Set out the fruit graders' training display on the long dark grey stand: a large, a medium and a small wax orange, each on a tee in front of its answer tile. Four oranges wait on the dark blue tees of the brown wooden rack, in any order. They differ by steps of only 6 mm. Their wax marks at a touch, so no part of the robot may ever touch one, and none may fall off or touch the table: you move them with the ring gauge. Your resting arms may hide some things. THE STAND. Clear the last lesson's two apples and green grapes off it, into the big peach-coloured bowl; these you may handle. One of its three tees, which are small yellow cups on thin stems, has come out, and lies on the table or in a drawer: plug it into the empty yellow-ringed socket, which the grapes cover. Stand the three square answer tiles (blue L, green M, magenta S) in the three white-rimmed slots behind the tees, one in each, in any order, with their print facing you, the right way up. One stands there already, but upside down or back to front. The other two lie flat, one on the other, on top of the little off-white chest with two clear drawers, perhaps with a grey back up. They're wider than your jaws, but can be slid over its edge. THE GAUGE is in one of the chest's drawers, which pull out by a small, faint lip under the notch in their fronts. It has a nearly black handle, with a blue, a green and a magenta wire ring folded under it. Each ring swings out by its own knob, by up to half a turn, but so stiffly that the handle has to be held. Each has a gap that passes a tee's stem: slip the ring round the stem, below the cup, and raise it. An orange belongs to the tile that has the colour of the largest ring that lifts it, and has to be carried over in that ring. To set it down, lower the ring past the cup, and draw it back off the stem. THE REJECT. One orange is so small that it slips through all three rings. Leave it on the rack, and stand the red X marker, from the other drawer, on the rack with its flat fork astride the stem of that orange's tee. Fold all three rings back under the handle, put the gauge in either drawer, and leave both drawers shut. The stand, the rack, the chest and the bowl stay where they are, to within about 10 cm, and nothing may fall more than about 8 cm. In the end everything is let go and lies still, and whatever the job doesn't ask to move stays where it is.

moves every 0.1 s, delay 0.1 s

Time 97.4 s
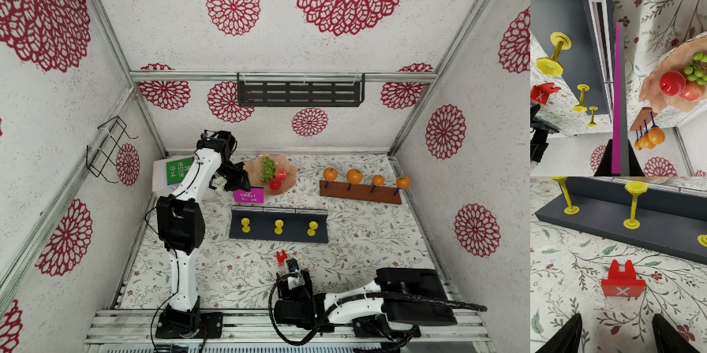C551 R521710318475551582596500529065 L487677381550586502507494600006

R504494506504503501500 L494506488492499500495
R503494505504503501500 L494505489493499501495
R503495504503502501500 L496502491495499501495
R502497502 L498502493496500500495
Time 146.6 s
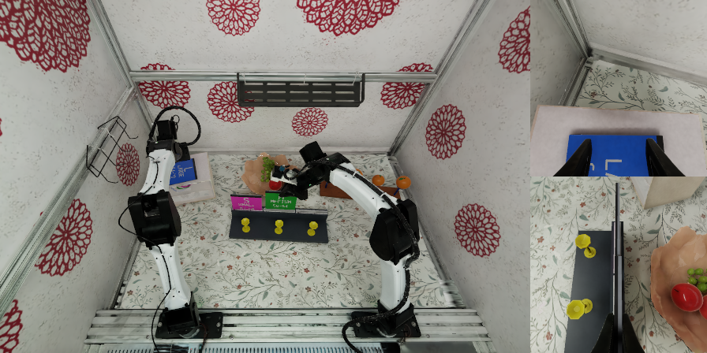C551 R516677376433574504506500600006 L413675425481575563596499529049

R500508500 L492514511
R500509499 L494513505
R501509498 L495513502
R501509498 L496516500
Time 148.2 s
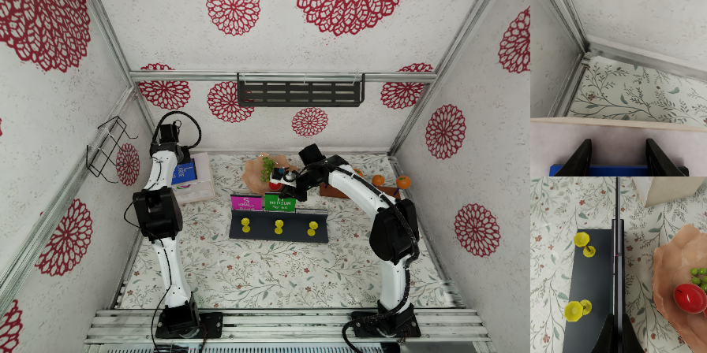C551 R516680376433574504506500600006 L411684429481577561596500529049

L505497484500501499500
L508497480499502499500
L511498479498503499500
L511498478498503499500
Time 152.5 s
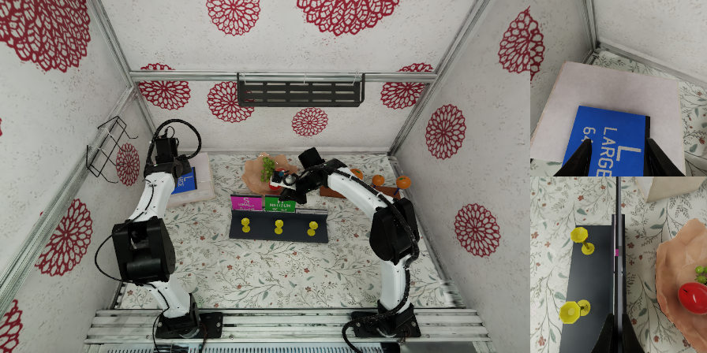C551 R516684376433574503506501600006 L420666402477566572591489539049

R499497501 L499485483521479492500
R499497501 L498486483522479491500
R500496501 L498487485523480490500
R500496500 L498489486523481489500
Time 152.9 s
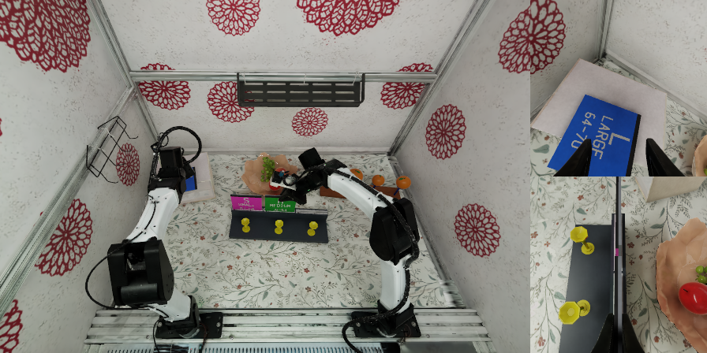C551 R516684376433574503506501600006 L422661395470554578582473550049

R500497501 L499491487523482488500
R499497501 L499492487523482488500
L499495488524483487500
L499496489524484487500
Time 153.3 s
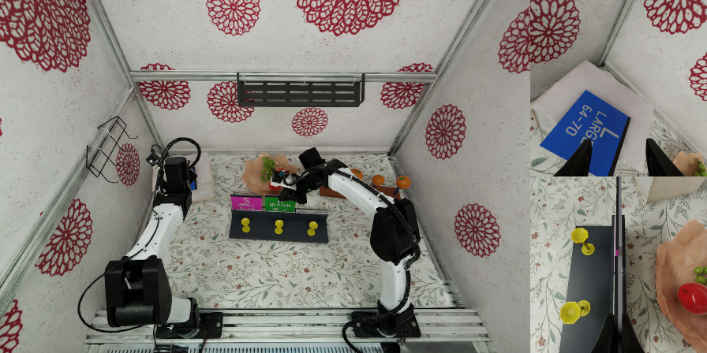C551 R516683376433574504506500600006 L425659390464542584571454554049

L498499489524484486500
L499499490524485485500
L499500490525486485500
L499502491525487484500
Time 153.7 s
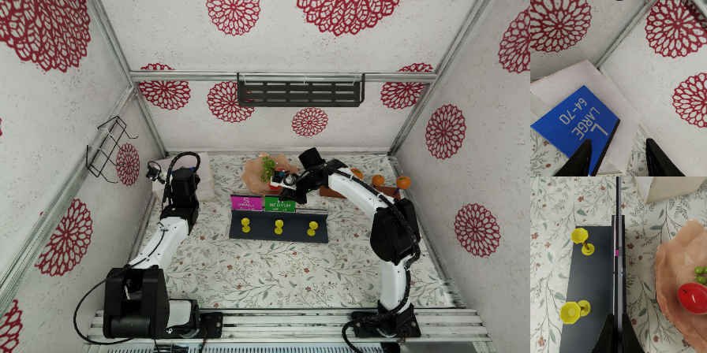C551 R516683376433574504506500600006 L427659386459529586557434549049

L499504491525487484500
L499505491525488483500
L500508491525488483500
L500513492524489482500
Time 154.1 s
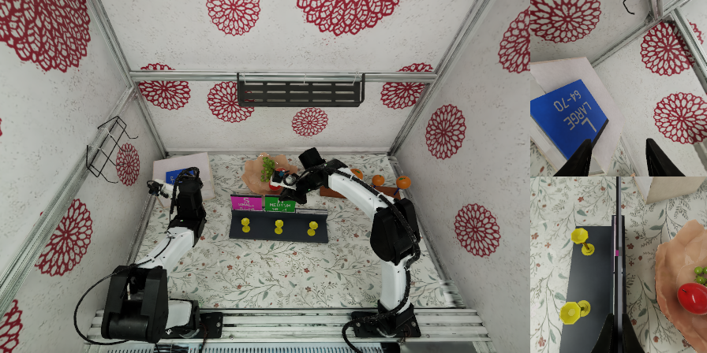C551 R516683376433574504506500600006 L429661384456518588544419539049

L500520493523490482495
L500523493523490482495
L500524493523491481494
L501524493524491481500
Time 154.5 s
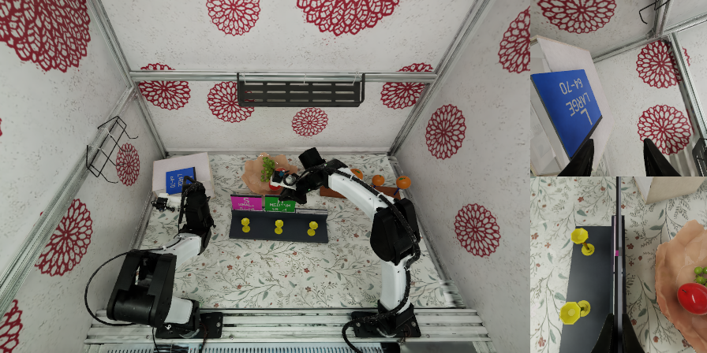C551 R516683376433574504506500600006 L431667382451507587525406522044

L501528493521492481495
L501530493518493483500
L499526492514494486500
L498523493511495490500
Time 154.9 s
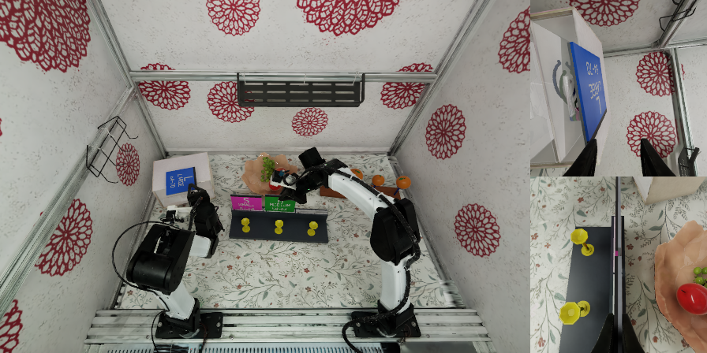C551 R516683376433574504506500600006 L434675382448501585510401508039

L497521493507496493500
L497522494504497495500
L497520494501497496500
L496519496499498498500
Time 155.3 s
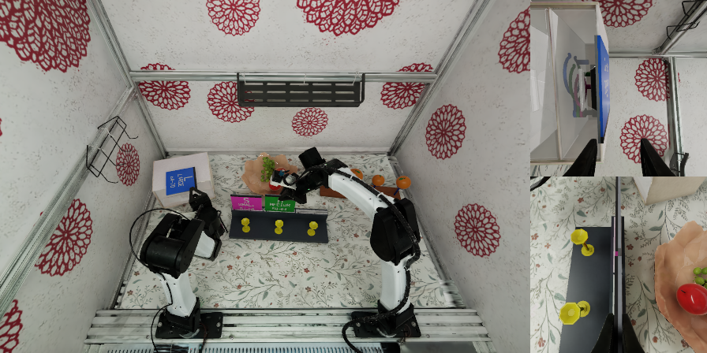C551 R516683376432574504506500600006 L434680382446498584501400498039

L495519497497498499500
L494520498496498500500
L493518500496498500500
L493516502496498501500
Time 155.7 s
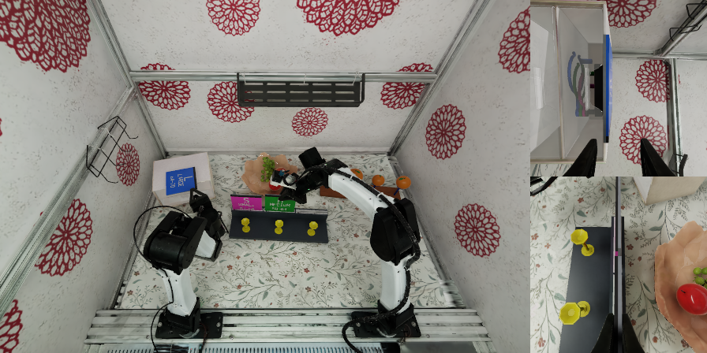C551 R515683376432574504506500600006 L435681382446498584499400497039

L491513503497498501500
L490512504497498501500
L490513502497498501500
L493513501496499501500
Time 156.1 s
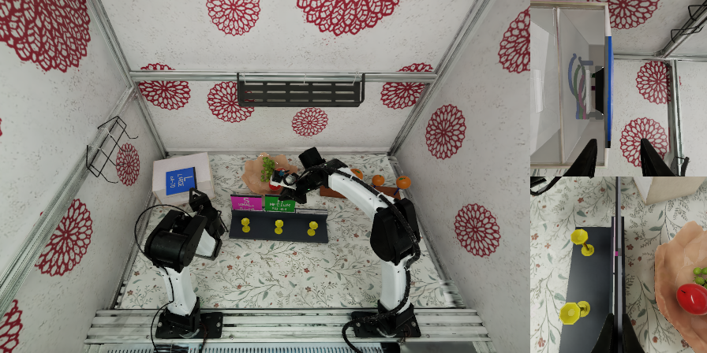C551 R515683376432574504506500600006 L433682383445498583499400497039

L495514500496499501500
L495514500496499501500
L495514500496499501500
L495514500496499501500
L496511500497500501500
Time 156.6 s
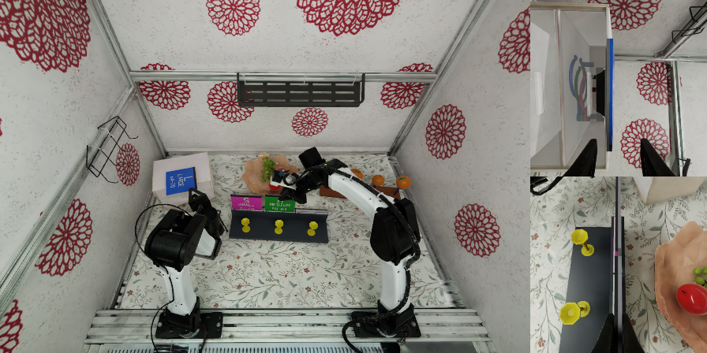C551 R515683376432574504506500600006 L433683383444498583500400498039

L498506500
L499502499
hold
hold
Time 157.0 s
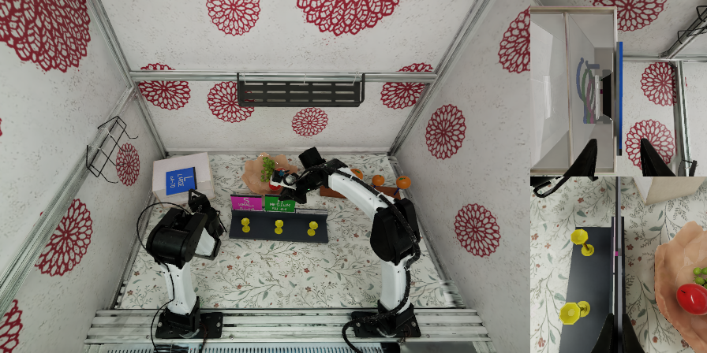C551 R515683376432574504506500600006 L432685383444499583500400499039

L500502499
L500503499
L499503499
L500502498
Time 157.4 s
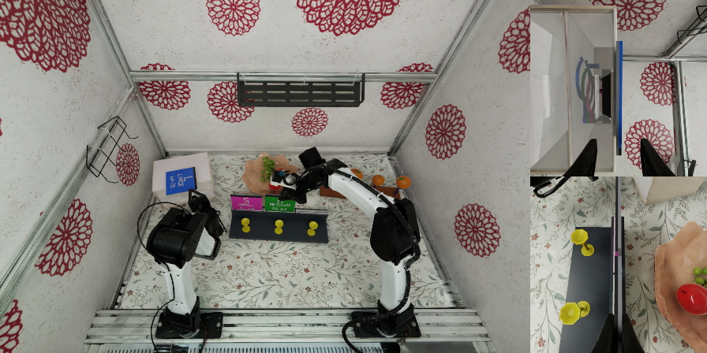C551 R515683376432574504506500600006 L432685383444499583500400499039

L500500499
L500500499
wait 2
R500502500 L499499501
R501503500 L498499503
R500504500 L496498507
R500506500 L494498510
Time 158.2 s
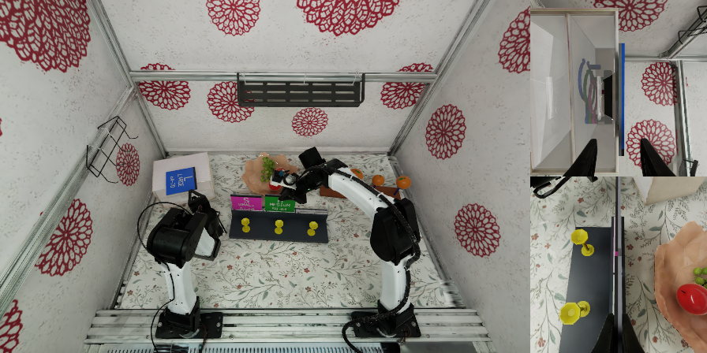C551 R515683376432574504506500600006 L432685383444500583500400500039

R500508500 L491498516
R500510500 L490499520499500500500
R500511500 L491501520
R500512500 L493502519
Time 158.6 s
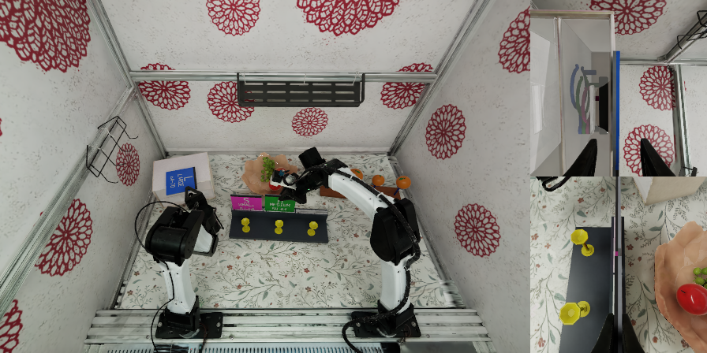C551 R515683376432573504506500600006 L428684386443498582500400498039

R501511500 L496504515498501500487
R501510500 L497505512498501500487
R501510500 L499504508498501500493
R501509500 L500502506
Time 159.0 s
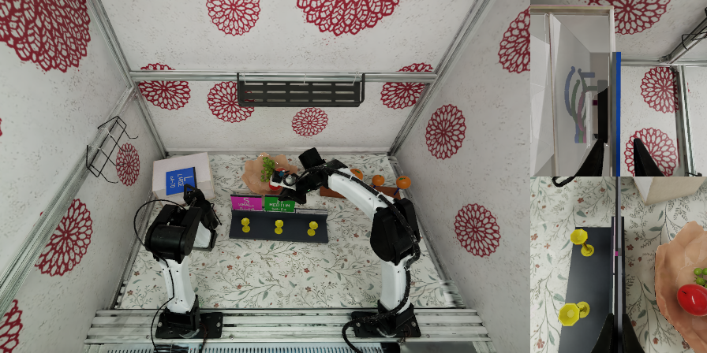C551 R515683376432573504506500600006 L426684390443499582500400499027

R501509500499500499521 L501501505
R501508500499500499521 L501500505
R501506499499500499517 L501500505
R502508497497500498500 L500500504
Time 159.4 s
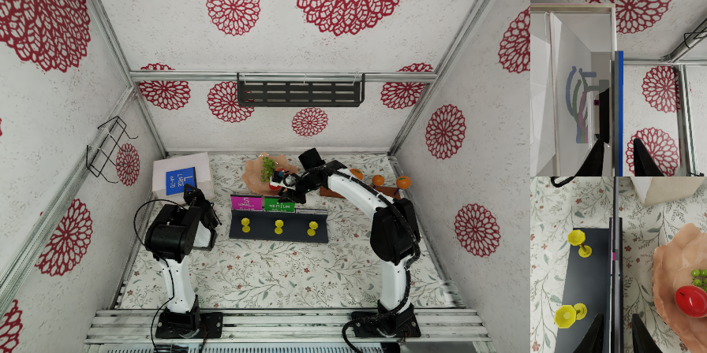C551 R515684377431573505506498600025 L426684390443499582500400499027

R503508496497500497500 L500501502
R503507496497500498500
R503507496497500498500
R503506496497500498500
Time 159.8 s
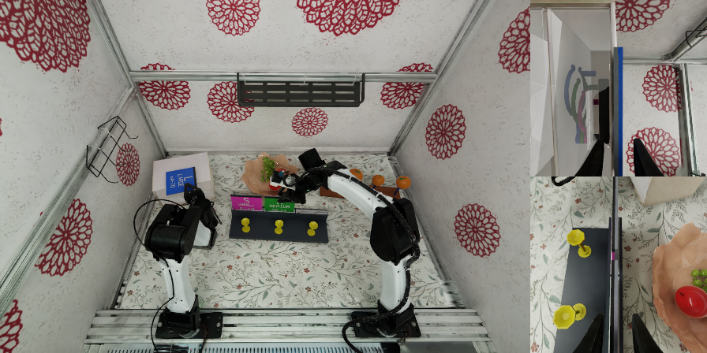C551 R515684377431572505506498600026 L426684391444500583500400500027

R502505497 L500500500500500500473
R502503498 L500500500500500500473
L500500500500500500490
L500500500500500500495
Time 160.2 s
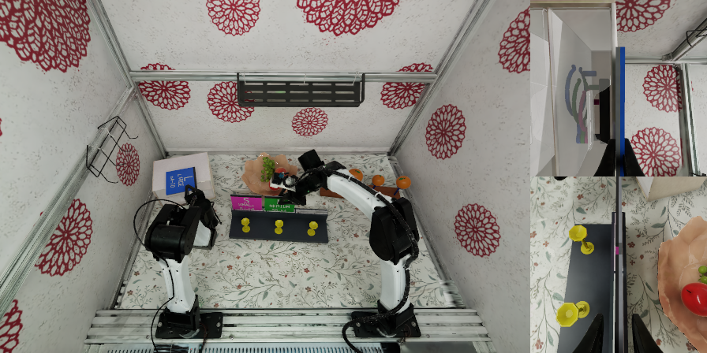C551 R515686376433574503506501600026 L426685391444500583500400500006

L500500500500500500495
L500500500500500500495
R503496501
R506494502
R512488500
R515482499
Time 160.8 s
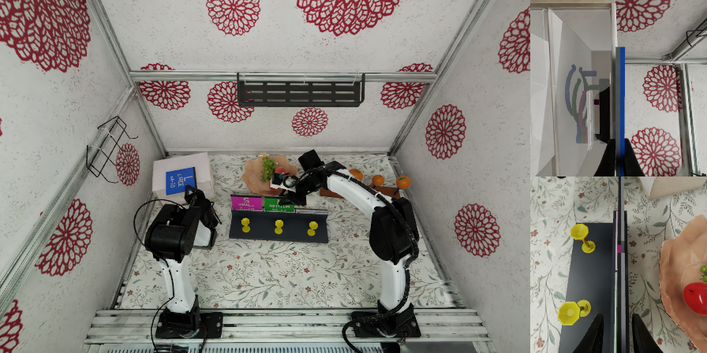C551 R516686375433574502505502600026 L426685391444500583500400500006

R515480500501500500500
R513475500
R510470500503500502500
R508469501504500503500
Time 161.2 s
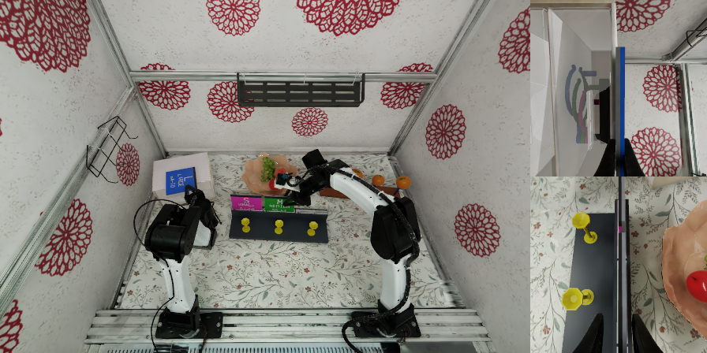C551 R520687375435576500506505600026 L426685391444500583500400500006

R508468501504500504500
R507467501505500504500
R505468501505500504500
R504468501505500505500
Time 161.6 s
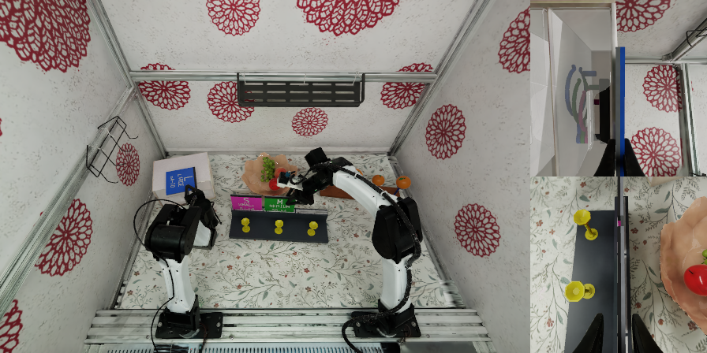C551 R522685375436577500506505600026 L426685391444500583500400500006

R504468502506500505500
R504469502505500505500
R502470502505500505500
R500472501505499505500
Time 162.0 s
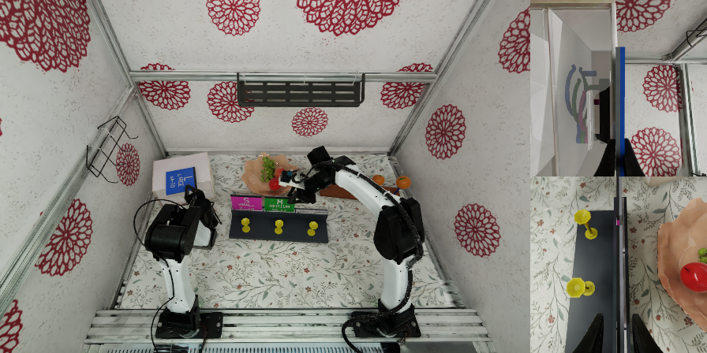C551 R524684375436577501506505600026 L426685391444500583500400500006

R499473500505499505500
R499473500505499505500
R499473501505500505500
R499476501504500504500
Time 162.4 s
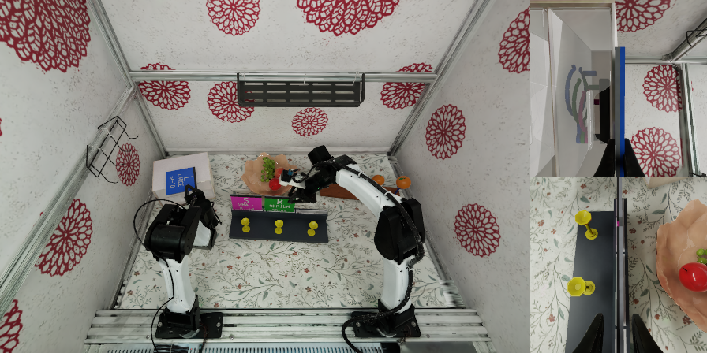C551 R524682375435576501506503600026 L426685391444500583500400500006

R499484501503500503500
R499494500
R500503499
R500506500
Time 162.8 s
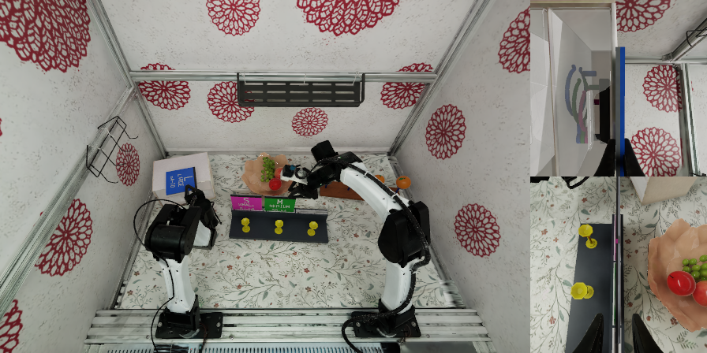C551 R524675375432574505506499600026 L426685391444500583500400500006

R500505500
R500505500
R500505500
R500505500
R500505500
R500505500
R500505500
R500502500 L500498500
R500498500 L500496500
R500494501499502500500 L500492500
R499489504499504500500 L500488500
R496484509499510501500 L502482498499500500495
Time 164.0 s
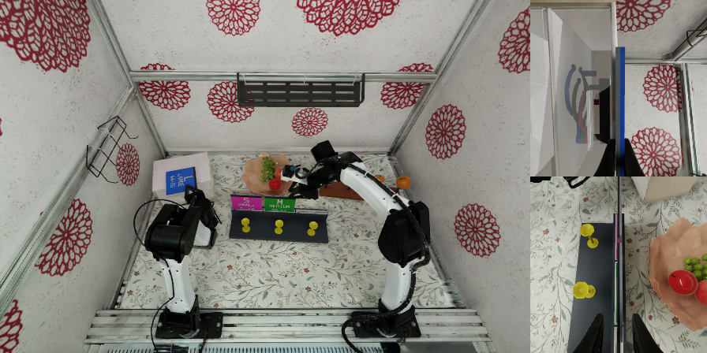C551 R524675375433574504506500600026 L426685391444500583500400500006

R493481513499515502500 L504476497499501500495
R491479517498524504500 L507469495501502499495
R489474521499531506500 L511465493503503498495
R486467519498536510500 L519462491505506497495
